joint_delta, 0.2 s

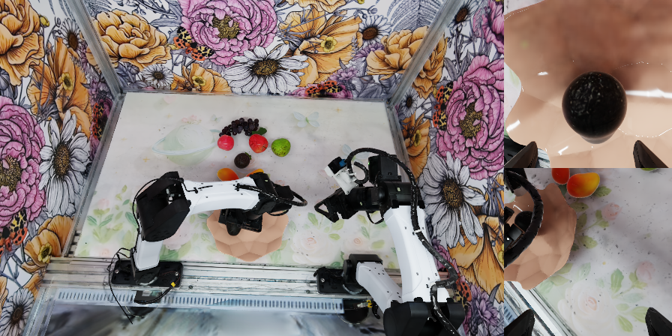R joints 0 52 51 -68 -32 -28, 181 -211 194, 30 54 -79, 62 -74 -27, 90. L joints -66 111 82 -76 -12 -62, 151 51 81, 9 32 -94, -8 -94 -33, 79. Camera -193 10 982, 51 0 -86, 4 -100 2

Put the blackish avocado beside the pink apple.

R500500500500500500501 L521511427612494525499
